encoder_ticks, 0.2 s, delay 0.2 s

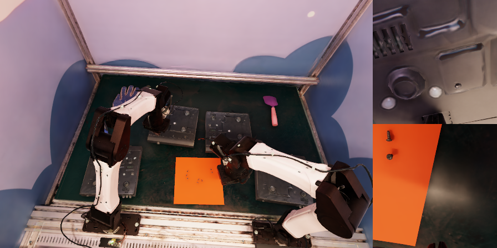R joints 49 90 58 -60 -1 32, 171 -120 74, -3 -1 -100, 26 -96 0, 4. L joints -16 121 93 -62 0 0, 377 185 47, -2 0 -100, -30 -95 0, 4. Camera -92 43 851, 55 2 -84, 6 -100 2
2602,3068,2707,1364,2039,2410,4,1869,3428,3101,1343,2050,2050,4

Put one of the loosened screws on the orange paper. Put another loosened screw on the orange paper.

2708,3141,2775,1385,2045,2436,0,1869,3430,3088,1352,2049,2044,0
